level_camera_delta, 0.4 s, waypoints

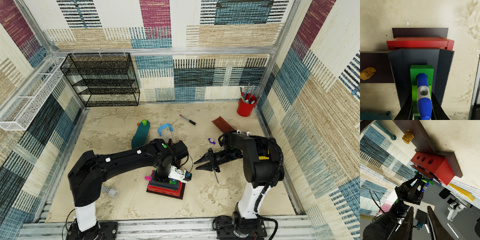R 66 757 354, -94 29 -20, 34 60 -72, 22. L -80 793 308, -4 100 -2, -20 -3 -98, 23. Camera 881, -1 77 63, 100 2 0

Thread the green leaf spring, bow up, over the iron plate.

R500500500500500500499 L501512501500500499477
